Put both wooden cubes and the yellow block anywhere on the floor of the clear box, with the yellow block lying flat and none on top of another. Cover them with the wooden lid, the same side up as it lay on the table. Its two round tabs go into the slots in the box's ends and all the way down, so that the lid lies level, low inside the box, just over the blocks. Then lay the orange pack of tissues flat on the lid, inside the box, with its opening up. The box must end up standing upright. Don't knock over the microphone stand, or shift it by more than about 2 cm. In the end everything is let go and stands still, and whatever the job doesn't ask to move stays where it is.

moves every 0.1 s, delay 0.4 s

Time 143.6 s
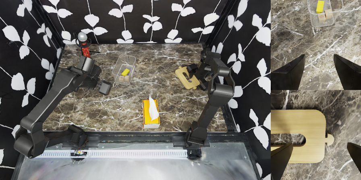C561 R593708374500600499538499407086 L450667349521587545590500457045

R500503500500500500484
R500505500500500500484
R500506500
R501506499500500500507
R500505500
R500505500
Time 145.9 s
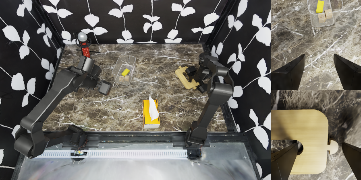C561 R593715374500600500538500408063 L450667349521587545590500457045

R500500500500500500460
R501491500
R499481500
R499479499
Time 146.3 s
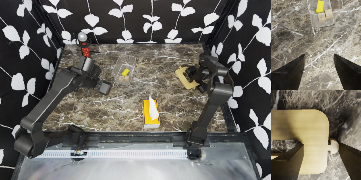C561 R593715374500600500538500408049 L450667349521587545590500457045

R499482499500499500490
R493480495500496500490
R488476490500493500490
R484477487500491500490
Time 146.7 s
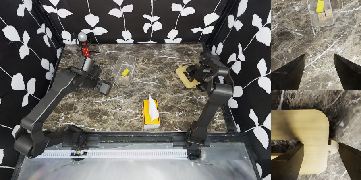C561 R593710373500600499538499408049 L450667349521587545590500457045

R483480485500491500490
R490489491500495500490
R496495497
R500500500
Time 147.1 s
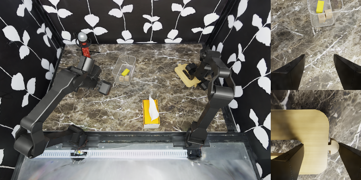C561 R589701370500600499546499411049 L450667349521587545590500457045

hold
hold
R496500503501496500490
R485501507501488500490
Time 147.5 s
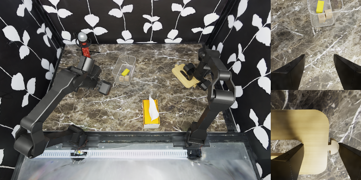C561 R586698368500600499550499413049 L450667349521587545590500457045

R469504513500477500490
R454506517500467500490
R441508516500459500490
R430510513500453499490
R424512508501450499490
R421512502500449500490
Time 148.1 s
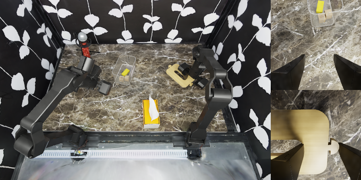C561 R575700372501600499572499430049 L450667349521587545590500457045

R423512495500451500490
R429511490500455499490
R439510486501462500490
R454508487501471500490
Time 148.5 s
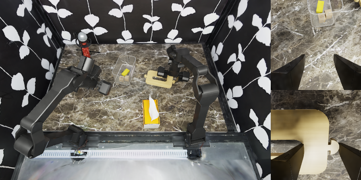C561 R546704375501600500600499491049 L450667349521587545590500457045

R473506491500483500490
R489502497500494500490
hold
hold
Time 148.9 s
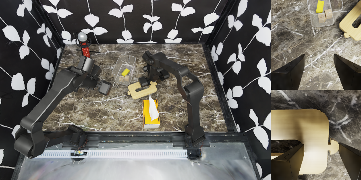C561 R522709370501600501589499545049 L450667349521587545590500457045

hold
hold
R501502500
R500504500
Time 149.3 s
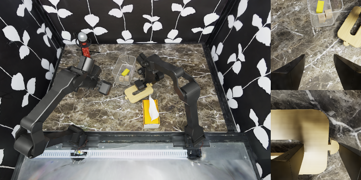C561 R519709370501600501587499549049 L450667349521587545590500457045

R500505500
R500505500
R500506499
R500506499
R500506499
R500506500
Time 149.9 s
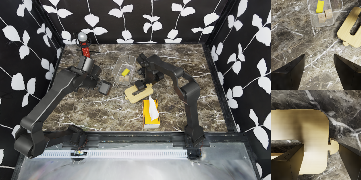C561 R519710370501600501587499549049 L450667349521587545590500457045

R500505500
R500505499
R500505499
R500504500
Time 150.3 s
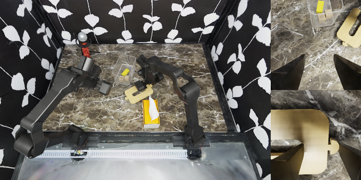C561 R519712370501600501587499549049 L450667349521587545590500457045

R500503500
hold
hold
hold
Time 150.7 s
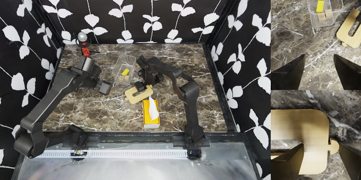C561 R519714370501600501587499549049 L450667349521587545590500457045

R501500499500500500539
R501500499500500500539
R500500500500500500536
R499499500500500500515
R500493500
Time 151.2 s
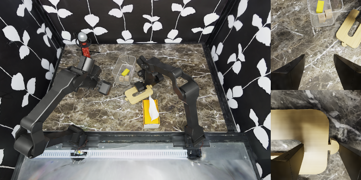C561 R519715369501600501587499549050 L450667349521587545590500457045

R500489499
R500484500
R500482500
R501488500
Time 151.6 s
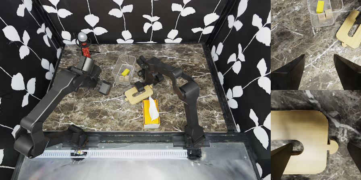C561 R519714370501600501587499549087 L450667349521587545590500457045

R500496500
hold
hold
R504497502501501500500
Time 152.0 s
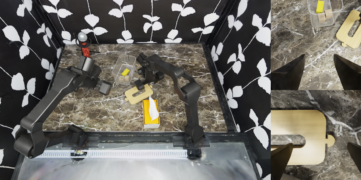C561 R519708369501600501587499549087 L450667349521587545590500457045

R513488507504503502500
R527479511508507504500
R541470515512512506500
R551464514514514507500
R559460511516516507500
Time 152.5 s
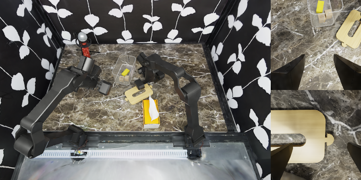C561 R521706370500600503588499548087 L450667349521587545590500457045

R562459505518516506500
R563462499519516505500
R560466493519516503500
R554471489517515502500
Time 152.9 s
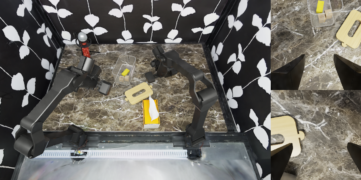C561 R540692376493597523595500530087 L450667349521587545590500457045

R544478487514513501500
R533484488511510500500
R520491492507506500500
R508497497503502500500
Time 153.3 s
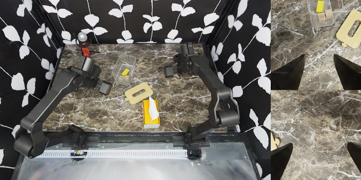C561 R564678374496588548600500508087 L450667349521587545590500457045

hold
hold
hold
hold
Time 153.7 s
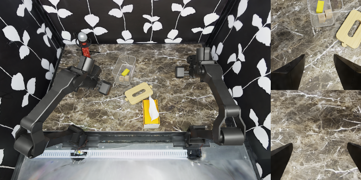C561 R573673371501582558600500498087 L450667349521587545590500457045

hold
L501501501500499500500
L504502502498497499500
L507505503496495498500
L511508505494492497500
L514511506492490497500
L518513507491487497500
L521516507490485497500
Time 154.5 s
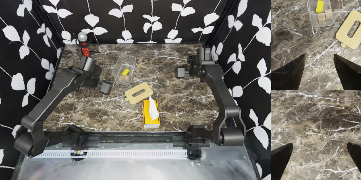C561 R573673371501582558600500499087 L451668350521588543592498460045

L523520507490484498500
L525522506489483498500
L526525504489482499500
L527526503490481500500
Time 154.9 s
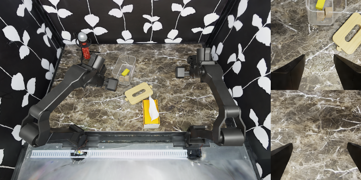C561 R573673371501582558600500499087 L457673352518591537596492474045

L527528501491481501500
L527529500492481502500
L525529498493481502500
L523529496494482503500
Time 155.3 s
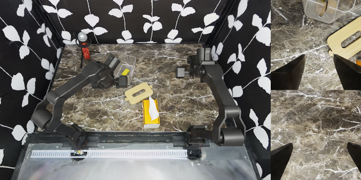C561 R573673371501582558600500499087 L469684354510596525599489503045

L521528495495483503500
L519525495496485503500
L516522495497487503500
L513518495498490503500
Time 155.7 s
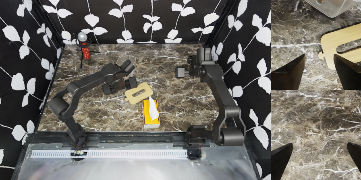C561 R573673371501582558600500499087 L478694353502598518596493527045

L509514496499493502500
L505508498500496501500
L502503500
hold
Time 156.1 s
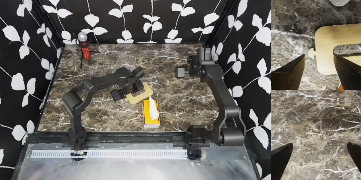C561 R573673371501582558600500499087 L485704351495599513589499546045

hold
hold
hold
hold
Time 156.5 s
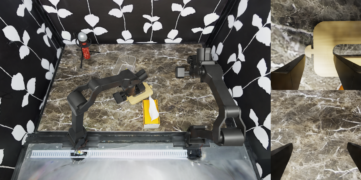C561 R573673371501582558600500499087 L487707350492599512586501550045

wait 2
L500502500500499500525
L500505500500499500525
L499506500499500500513
L499506501
L499505501
L499505500
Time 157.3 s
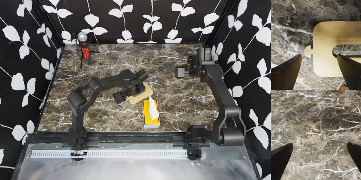C561 R573673371501582558600500499087 L487708350492599512586501551073

L499505500
L499505500
L500505499
L500505500
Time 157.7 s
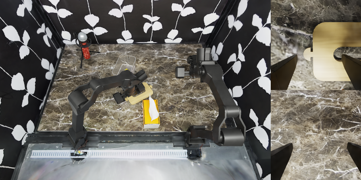C561 R573673371501582558600500499087 L486710350492599511586501551070

L500505500
L499504500
L499505500
L499504500
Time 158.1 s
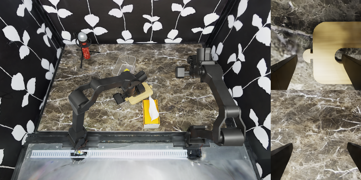C561 R573673371501582558600500499087 L486712350492599511586501551070

L500502500
hold
hold
hold
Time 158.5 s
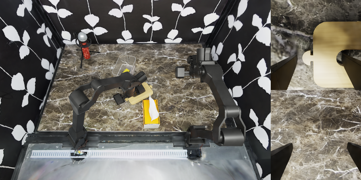C561 R573673371501582558600500499087 L486714350492599511586501551070

hold
L500500500500500500460
L500501500500500500460
L500500500500500500460
L500500500500500500460
L500500500500500500460
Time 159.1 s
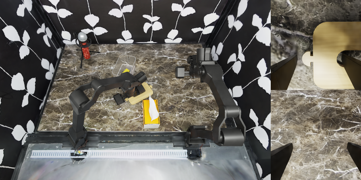C561 R573673371501582558600500499087 L486714350492599511586501551055

L500500500500500500460
L500490500
L500479500
L501465501
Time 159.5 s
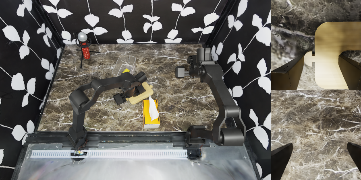C561 R573673371501582558600500499087 L486714350492599511586501551048

L500457500
L500451500
L499451500
L499457500
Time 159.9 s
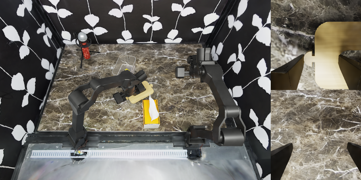C561 R573673371501582558600500499087 L486709350492599511586501551048

L499464500
L500481499
L501493500
hold
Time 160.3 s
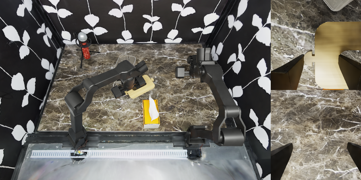C561 R573673371501582558600500499087 L486688350492599511586501551048

hold
hold
hold
L499499506500496498490
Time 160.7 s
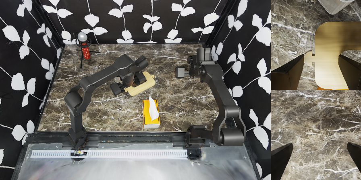C561 R573673371501582558600500499087 L486683351492599511586501551048

L495496523497483493490
L489493542494469488490
L481491555492460484490
L474491558492459483490
L473491551493465484490
L480495533495477489490
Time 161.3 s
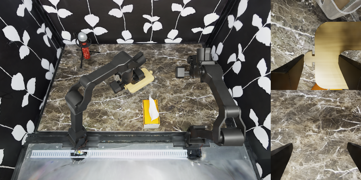C561 R573673371501582558600500499087 L484682359498600506573497568048

L492498513498490495490
hold
hold
hold
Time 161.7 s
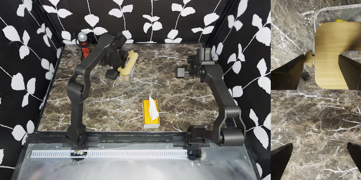C561 R573673371501582558600500499087 L475679378515599501534493594048

hold
hold
hold
hold
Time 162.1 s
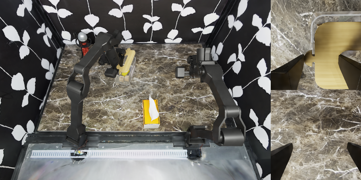C561 R573673371501582558600500499087 L474679380518598501530494595048

L500502499499500501490
L499504500
L499507500
L500509500
L500508500
L500506500
L500505500
L500505500
L498505500500500502490
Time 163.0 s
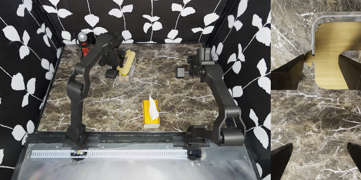C561 R573673371501582558600500499087 L474682379517598500530495595048

L496503501
L496505501501500503490
L497506501501500505490
L499506500502499506490
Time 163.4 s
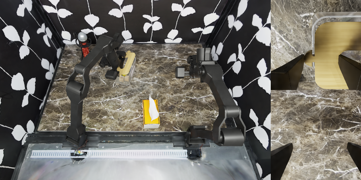C561 R573673371501582558600500499087 L474684379517599500530495595048

L499507500502499507490
L499508500502499507490
L499506500502500507490
L499508500500500506490
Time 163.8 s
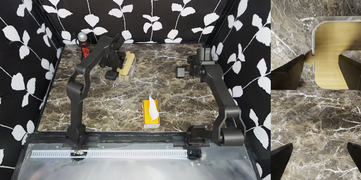C561 R573673371501582558600500499087 L473686380511599502530495595048

L500507500500500504490
L500507500500499503490
L500506500499499503490
L500507500499500504490
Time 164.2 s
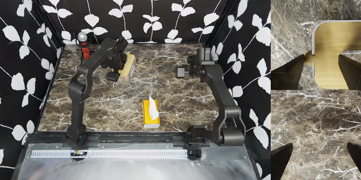C561 R573673371501582558600500499087 L473689380502600505530495595048

L500507500500500505490
L500509500500500507490
L500510500499499508490
L500506501500499505490
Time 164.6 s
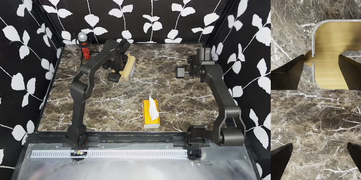C561 R573673371501582558600500499087 L473691380499600504530497595048

L500506500500500503490
L500508500499500503490
L500509499498500504490
L500508500
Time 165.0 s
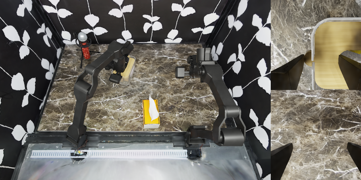C561 R573673371501582558600500499087 L473695379489599503529500596048

L501507500
L501508500
L500508500
L500507500
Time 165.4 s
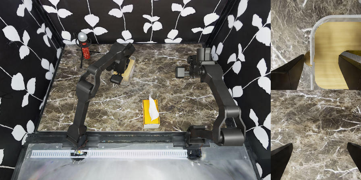C561 R573673371501582558600500499087 L473697380485599502530502596048

L500506500
L499505500
L499505500
L500505500
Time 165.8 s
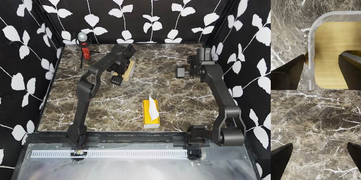C561 R573673371501582558600500499087 L473700380485599502530502596048

L500505500
L500506500
L500506499
L500505500
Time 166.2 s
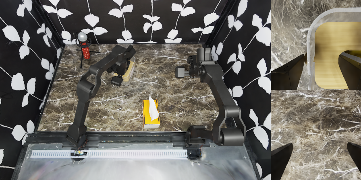C561 R573673371501582558600500499087 L473702380485599502530502596048

L499505500
L500505500
L500504500
L501502500
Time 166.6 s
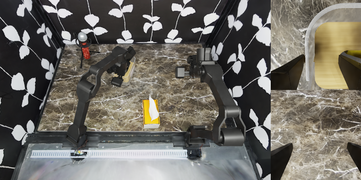C561 R573673371501582558600500499087 L473704380485599502530502596048

hold
hold
hold
hold
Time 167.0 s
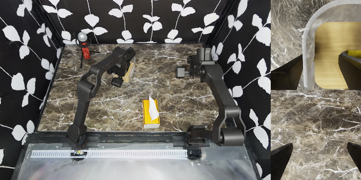C561 R573673371501582558600500499087 L473705380485599502530502596048

R508498496499503500500
R526494484497509500500
R544491469495516500500
R549490458494519500500
R542491458495519501500
R526495469496513501500
R510498487498505501500
